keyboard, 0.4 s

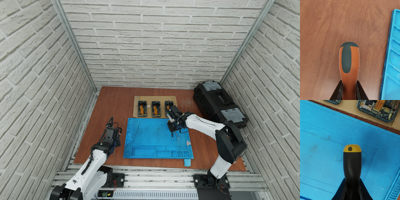R 177 832 440, -9 95 29, 93 -2 36, 18. L -230 833 347, -15 82 56, 97 2 24, 21. Camera 894, 1 77 64, 100 -2 0

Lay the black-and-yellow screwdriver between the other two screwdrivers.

R> d25 f23 e12 x18 L> x21
